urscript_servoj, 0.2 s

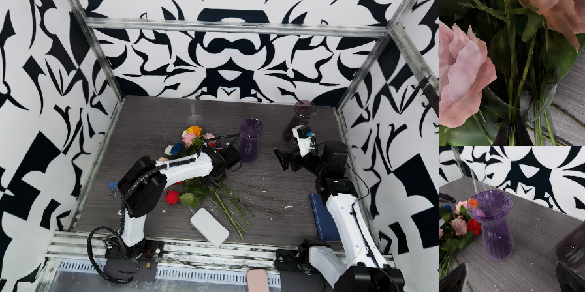R joints -1 60 44 -11 -33 -15, 335 -215 239, 76 53 -38, 57 -82 0, 91. L joints -48 112 80 -53 -14 -72, 277 51 41, 21 11 -97, 43 -90 -1, 5. Camera -121 -2 928, 54 3 -84, 6 -100 1
servoj([-0.0150, 1.0458, 0.7649, -0.1874, -0.5759, -0.2547]) # right
rq_move(2) # right
servoj([-0.8324, 1.9623, 1.3932, -0.9171, -0.2432, -1.2607]) # left
rq_move(242) # left

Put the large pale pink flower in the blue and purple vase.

rq_move(0) # right
servoj([-0.8719, 1.9068, 1.5194, -1.0921, -0.3240, -1.2944]) # left
rq_move(255) # left
